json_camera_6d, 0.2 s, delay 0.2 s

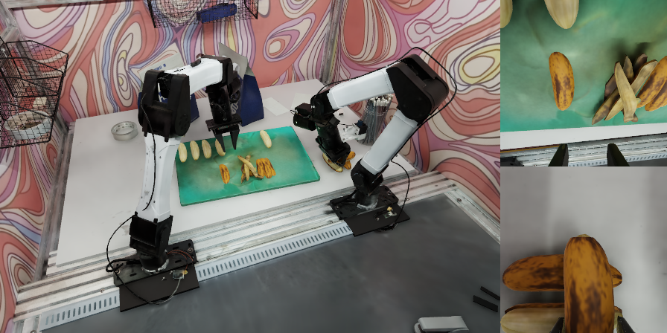R 284 -22 1010, 40 58 71, 36 62 -70, 39. L -66 -62 963, 15 86 49, 96 -25 15, 30. Camera 709, -1 -74 -67
{"right": {"position": [0.284, -0.022, 1.010], "rotation": [0.844, -0.534, -0.042, 0.356, 0.617, -0.702], "gripper": 0.039}, "left": {"position": [-0.066, -0.062, 0.963], "rotation": [-0.249, -0.449, 0.858, 0.957, -0.251, 0.147], "gripper": 0.030}}

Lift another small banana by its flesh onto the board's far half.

{"right": {"position": [0.284, -0.023, 1.011], "rotation": [0.844, -0.535, -0.042, 0.357, 0.619, -0.699], "gripper": 0.040}, "left": {"position": [-0.066, -0.063, 0.961], "rotation": [-0.252, -0.456, 0.854, 0.956, -0.256, 0.146], "gripper": 0.031}}
